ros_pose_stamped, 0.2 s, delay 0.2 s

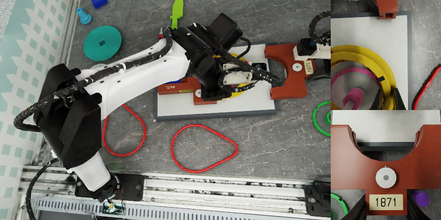R 332 -236 57, -2 52 -86, 100 6 1, 50. L 260 -17 81, 0 -35 -94, -100 -1 1, 11. Camera -1 3 712, 31 21 -93, 7 -98 -20
right_pose: {position: {x: 0.3315, y: -0.2363, z: 0.0570}, orientation: {x: -0.657, y: -0.704, z: -0.188, w: 0.192}}
right_gripper: {position: 0.0499}
left_pose: {position: {x: 0.2602, y: -0.0169, z: 0.0811}, orientation: {x: 0.700, y: -0.692, z: 0.124, w: 0.127}}
left_gripper: {position: 0.0112}

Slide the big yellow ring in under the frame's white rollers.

right_pose: {position: {x: 0.3315, y: -0.2362, z: 0.0571}, orientation: {x: -0.657, y: -0.705, z: -0.188, w: 0.192}}
right_gripper: {position: 0.0100}
left_pose: {position: {x: 0.2617, y: -0.0076, z: 0.0833}, orientation: {x: 0.708, y: -0.683, z: 0.130, w: 0.124}}
left_gripper: {position: 0.0000}
